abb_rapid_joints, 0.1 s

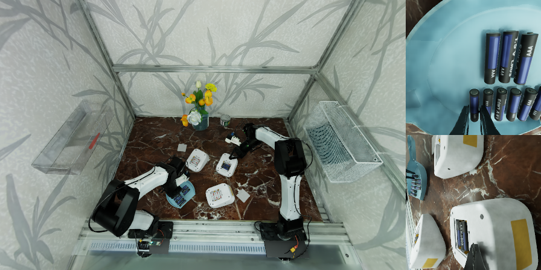R joints 13 128 96 -63 -45 -37, 365 -96 63, -22 67 -71, 67 -42 -61, 0. L joints -24 79 38 -49 -1 20, 172 222 24, -1 1 -100, -71 -70 0, 14. Camera -131 60 892, 62 1 -78, 1 -100 0
T_ROB_R: MoveAbsJ [13.2,127.6,95.8,-63.0,-44.6,-37.5], vmax, fine, tool0;
T_ROB_R: g_MoveTo 0.0;
T_ROB_L: MoveAbsJ [-24.5,79.5,37.9,-48.7,-1.1,19.8], vmax, fine, tool0;
T_ROB_L: g_MoveTo 13.8;

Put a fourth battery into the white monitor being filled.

T_ROB_R: MoveAbsJ [13.3,128.6,95.8,-62.3,-41.7,-37.6], vmax, fine, tool0;
T_ROB_L: MoveAbsJ [-24.5,80.4,37.5,-46.8,-1.1,20.1], vmax, fine, tool0;
T_ROB_L: g_MoveTo 14.4;
